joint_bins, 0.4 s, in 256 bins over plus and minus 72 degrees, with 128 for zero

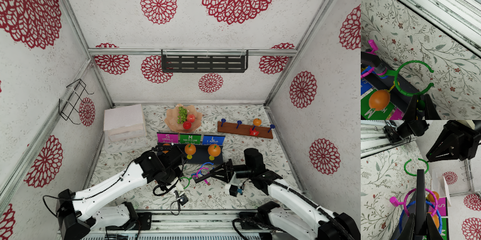R joints 22 57 22 -1 -62 -95, 163 -78 168, 2 96 -27, 43 24 87, 14. L joints -55 69 63 -66 7 92, 126 90 178, 9 -31 -95, -51 80 -31, 10. Camera -115 75 894, 63 -1 -78, 0 -100 0

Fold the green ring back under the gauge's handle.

122 108 124 131 134 167 0 140 109 105 166 149 110 0
